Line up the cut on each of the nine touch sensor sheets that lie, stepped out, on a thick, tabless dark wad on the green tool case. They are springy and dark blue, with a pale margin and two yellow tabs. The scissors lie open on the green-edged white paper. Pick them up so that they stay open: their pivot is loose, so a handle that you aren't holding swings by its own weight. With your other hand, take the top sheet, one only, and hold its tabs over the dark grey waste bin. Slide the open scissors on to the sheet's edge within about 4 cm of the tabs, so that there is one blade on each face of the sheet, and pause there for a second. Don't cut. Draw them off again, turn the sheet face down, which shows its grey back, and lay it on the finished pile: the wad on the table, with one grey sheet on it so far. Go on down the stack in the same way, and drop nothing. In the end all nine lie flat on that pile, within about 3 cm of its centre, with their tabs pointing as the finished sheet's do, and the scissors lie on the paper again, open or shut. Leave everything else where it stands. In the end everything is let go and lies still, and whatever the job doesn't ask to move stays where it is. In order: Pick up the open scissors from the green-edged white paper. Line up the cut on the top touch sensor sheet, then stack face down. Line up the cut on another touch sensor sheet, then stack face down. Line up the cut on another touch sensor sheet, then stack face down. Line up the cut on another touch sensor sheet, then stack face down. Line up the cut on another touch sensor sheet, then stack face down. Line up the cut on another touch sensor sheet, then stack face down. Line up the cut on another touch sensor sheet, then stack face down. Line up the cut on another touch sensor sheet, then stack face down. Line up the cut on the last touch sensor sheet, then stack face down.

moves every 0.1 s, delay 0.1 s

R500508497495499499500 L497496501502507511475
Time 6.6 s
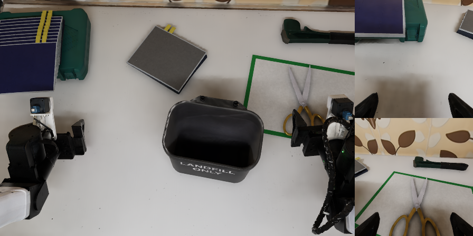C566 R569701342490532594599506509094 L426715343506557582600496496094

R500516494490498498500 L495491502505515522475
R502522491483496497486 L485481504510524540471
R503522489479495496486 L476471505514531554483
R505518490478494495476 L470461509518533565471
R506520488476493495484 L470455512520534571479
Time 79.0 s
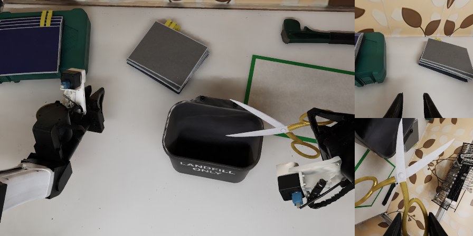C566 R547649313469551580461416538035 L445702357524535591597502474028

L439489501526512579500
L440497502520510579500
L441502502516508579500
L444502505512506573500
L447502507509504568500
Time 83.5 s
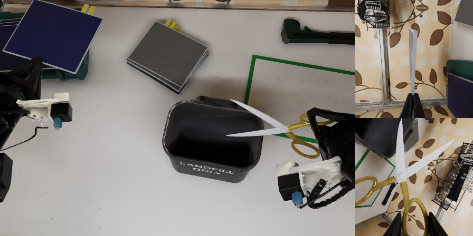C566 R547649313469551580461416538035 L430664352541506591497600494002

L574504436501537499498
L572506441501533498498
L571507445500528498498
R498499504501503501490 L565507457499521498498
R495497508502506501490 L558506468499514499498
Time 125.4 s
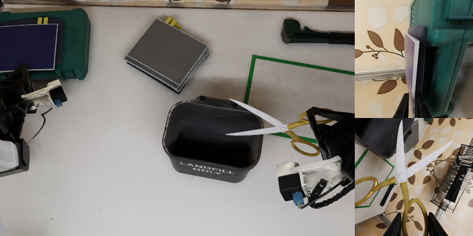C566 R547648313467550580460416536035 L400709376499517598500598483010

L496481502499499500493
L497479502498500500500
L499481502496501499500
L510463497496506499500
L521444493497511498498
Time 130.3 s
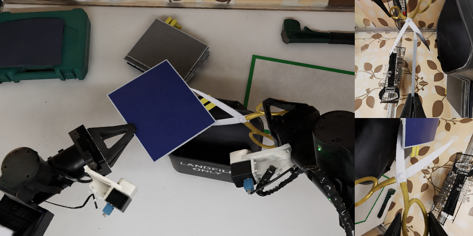C566 R537649318467548581469413539035 L474664318585501553499600500002

R571524487484512518490 L494496511480496485499
R564534503479524530490 L488496525464492471499
R555539515477534540490 L484496537452488460499
R535551525477539549490 L481496548446486452499
R527556533479544552490 L481493551445485447499
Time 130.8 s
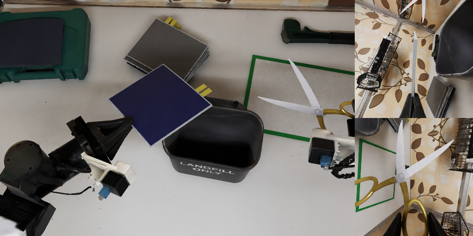C566 R566653320485552584511416554035 L473667324581503559523591464002

R517565535481547552490 L484493551446485443499
R513571535482549550490 L486494551447484441499
R506575533485548546490 L489498550449485439499
R500578533486546543490 L491501551450485438499
R497579530489543538490 L494505551452485436499
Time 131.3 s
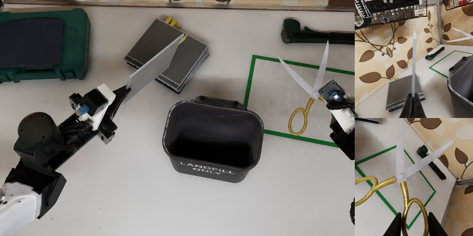C566 R572681334494568573579459545035 L471670342570506571570517430002

R497579527491541534490 L496507551453485435499
R498573519494534527490 L500509550456486434499
R499566514496528522490 L503511550457486433499
R500551508498519515490 L507516548460487433499
R499540503499513510490 L508520548463487434499
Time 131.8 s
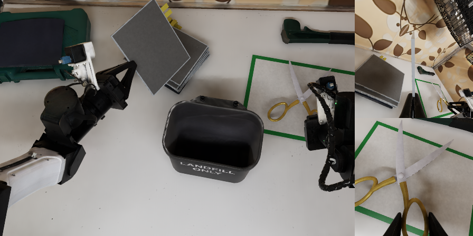C566 R572715343499578563600496506035 L473680363559510580555422470002

R499526499500507506490 L508530543470488442499
R499519495499504503490 L507537539476490450499
R500513493498502502518 L505539527485493466499
R500511491498501501518 L503538518493495479499
R500512490497500501517 L501527510498497490499
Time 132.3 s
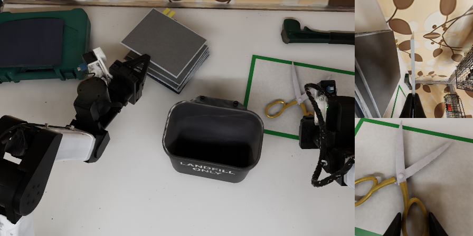C566 R572719345499576565600501500044 L476698375553513584512401507002

R500514487495499500500 L500520507501498496499
R500517484494499500500 L500512505502499499499
R500518483493499500500 L500510504
R500516485494499500500 L499508503502499500499
R500510490495499500500 L499507503
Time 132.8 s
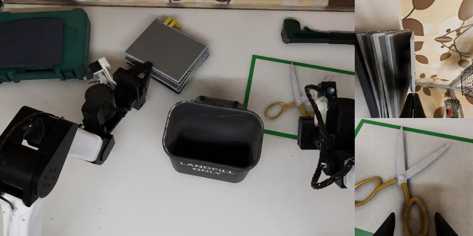C566 R572720344499576565600502499053 L477707376553514584507401512002

R500507494496499500500 L499503503502499500517
R500505496 L500503503502500500517
R500504497 L500504503502500500513
R499501499 L499503503
L499503502
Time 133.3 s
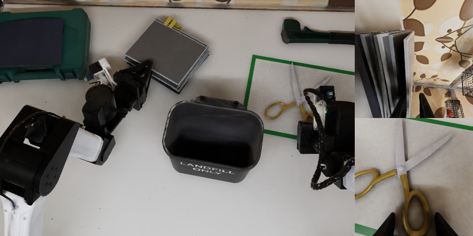C566 R572723342499579562600502499053 L477708376553514584507401512017

L499502502
L499502502
L499501502
hold
hold
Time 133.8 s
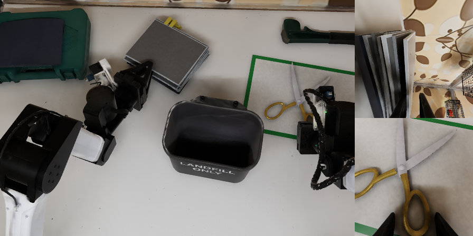C566 R572723342499579562600502500053 L477709377553513584507401511017

hold
hold
hold
R500496495498500500500 L498514495480500511500
R500493490495500500500 L497527491462500521500
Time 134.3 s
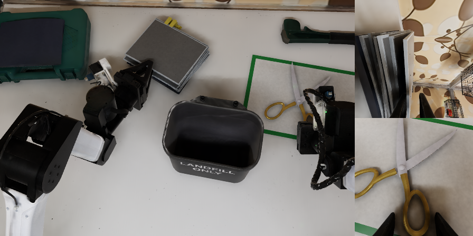C566 R572723342499579562600502500053 L477709377553514584507401512017

R501479480495500500500 L496512490468500518500
R502464473496501500500 L494501489480500512500
R502454472501501499500 L484507470483500509507
R502456471502501499500 L477506458483500509507
R503470477502501499500 L472491451487500507516
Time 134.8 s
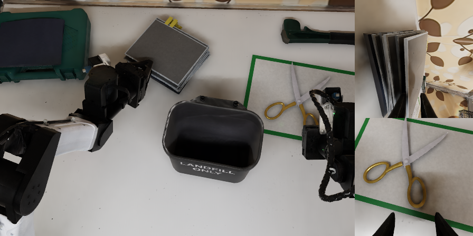C566 R571709334498579561600502501053 L475710373549543576523410536024

R504483483502501499500 L471473456493500504513
R503494490 L476472468497499502510
R502500494 L483480477498499501500
R502502495 L491495484497500501500
R502502496 L493504487496501501500
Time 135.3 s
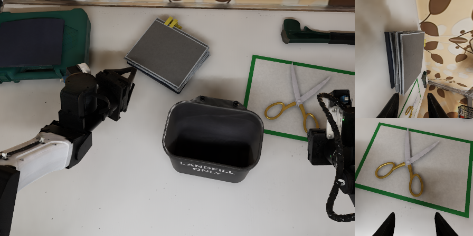C566 R571705331498578562600502501053 L468699364547544577524410537039

R502501497 L494505489496501501500
R502500498 L495502491497500501500
R501499499 L495501492
R501498500 L496500492
R501498501 L496499493
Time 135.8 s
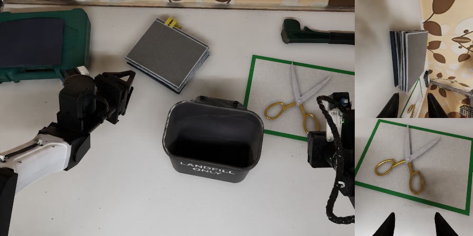C566 R571705329498579561600502501053 L467700362547547575525412539039

R502498502 L497498496
R501498502 L498499498
R501499502
R501499502
hold
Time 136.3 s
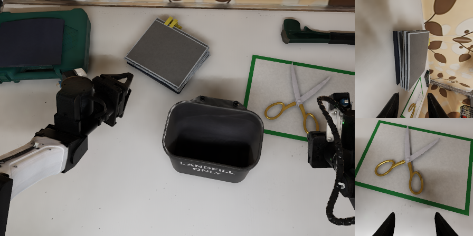C566 R571705329498578562600502501053 L466700361546548575526412540039

hold
hold
hold
hold
hold
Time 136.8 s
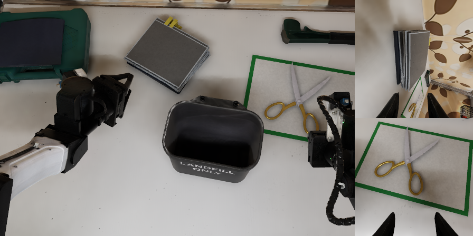C566 R571705330499578563600502500053 L466700361546548575526412540039

hold
hold
hold
hold
hold
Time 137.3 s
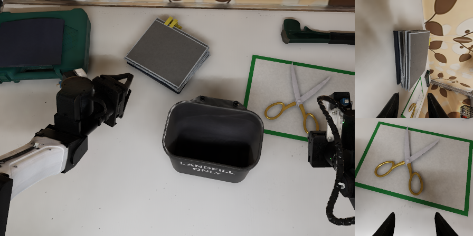C566 R571705330499578563600502500053 L466700361546548575526412540039

hold
hold
hold
hold
hold
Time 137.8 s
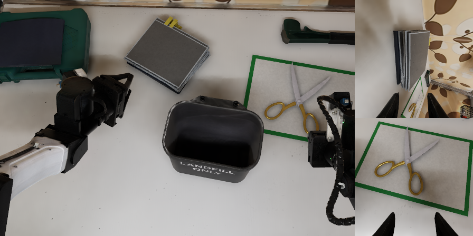C566 R571705330499578563600501500053 L466700361546548575526412540039

done
